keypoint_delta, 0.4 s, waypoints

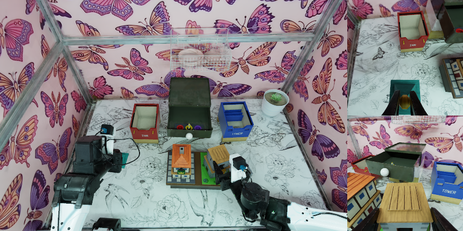R 177 691 345, -31 13 94, 95 0 31, 69. L -214 632 354, 9 66 74, 99 1 -12, 13. Camera 906, -1 77 64, 100 1 0

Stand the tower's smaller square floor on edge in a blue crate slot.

R504491499503506499494506497 L500500500494500501506500499
